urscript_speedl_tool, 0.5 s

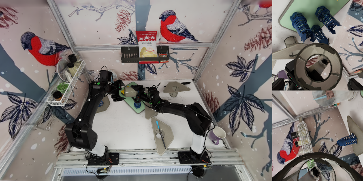R -44 638 532, -83 9 56, -9 95 -29, 77. L -101 600 498, 55 71 44, -6 -49 87, 88. Camera 880, -2 76 65, 100 2 0

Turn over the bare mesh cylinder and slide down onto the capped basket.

speedl(in_tool([0.000, 0.000, 0.000, 0.00, 0.00, 0.00]), a=5) # right
rq_move(64) # right
speedl(in_tool([-0.009, -0.004, 0.046, 0.00, -0.02, -0.01]), a=5) # left
rq_move(0) # left
